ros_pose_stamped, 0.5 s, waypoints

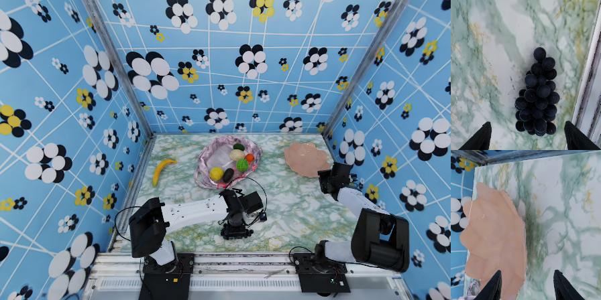R 350 -406 97, 67 -22 -71, -75 -21 -63, 52. L 128 26 100, 9 -12 -99, -99 -6 -8, 75. Camera -123 72 888, 64 0 -77, 0 -100 -1
right_pose: {position: {x: 0.3498, y: -0.4064, z: 0.0971}, orientation: {x: -0.696, y: 0.610, z: -0.349, w: 0.148}}
right_gripper: {position: 0.0520}
left_pose: {position: {x: 0.1282, y: 0.0261, z: 0.1004}, orientation: {x: 0.725, y: -0.685, z: 0.071, w: 0.013}}
left_gripper: {position: 0.0749}

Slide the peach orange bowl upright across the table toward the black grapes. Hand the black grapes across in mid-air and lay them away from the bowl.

right_pose: {position: {x: 0.3497, y: -0.4064, z: 0.0972}, orientation: {x: -0.696, y: 0.610, z: -0.349, w: 0.148}}
right_gripper: {position: 0.0516}
left_pose: {position: {x: 0.1116, y: 0.0195, z: 0.1024}, orientation: {x: 0.700, y: -0.713, z: 0.026, w: 0.009}}
left_gripper: {position: 0.0738}
